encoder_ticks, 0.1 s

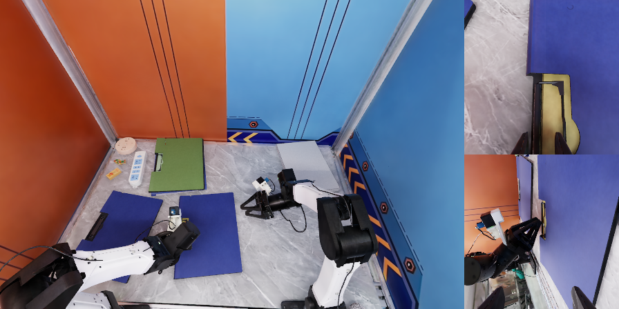R joints 7 108 61 -38 -70 7, 306 -109 104, -7 94 -35, 2 -35 -94, 55. L joints -49 86 33 -11 -32 -46, 257 139 28, 65 6 -76, 8 -100 0, 22. Camera -56 -40 835, 65 -2 -76, -2 -100 1
2127,3275,2746,1620,1253,2133,55,1489,3029,2424,1927,1685,1521,22

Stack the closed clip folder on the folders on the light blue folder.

2127,3275,2746,1620,1253,2133,56,1498,3046,2406,1963,1702,1533,21
